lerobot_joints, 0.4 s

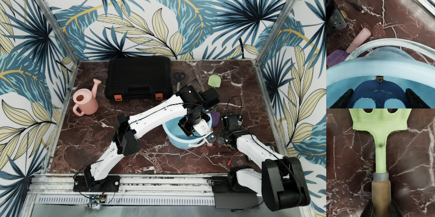R joints 9 66 22 -24 14 32, 218 -312 19, 37 -19 -91, -44 -90 1, 22. L joints -64 134 140 -87 5 80, 205 -128 166, -1 -17 -99, -59 80 -13, 70. Camera -141 -10 940, 50 2 -87, 1 -100 -2
{"right_j1.pos": 9.1, "right_j2.pos": 66.0, "right_j3.pos": 21.6, "right_j4.pos": -24.2, "right_j5.pos": 14.2, "right_j6.pos": 31.9, "right_grip.pos": 24, "left_j1.pos": -63.9, "left_j2.pos": 133.9, "left_j3.pos": 140.3, "left_j4.pos": -86.9, "left_j5.pos": 4.5, "left_j6.pos": 80.3, "left_grip.pos": 75}

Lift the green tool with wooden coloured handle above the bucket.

{"right_j1.pos": 9.0, "right_j2.pos": 64.2, "right_j3.pos": 23.3, "right_j4.pos": -28.0, "right_j5.pos": 13.8, "right_j6.pos": 32.0, "right_grip.pos": 0, "left_j1.pos": -64.0, "left_j2.pos": 134.0, "left_j3.pos": 139.9, "left_j4.pos": -87.4, "left_j5.pos": 4.1, "left_j6.pos": 79.5, "left_grip.pos": 89}
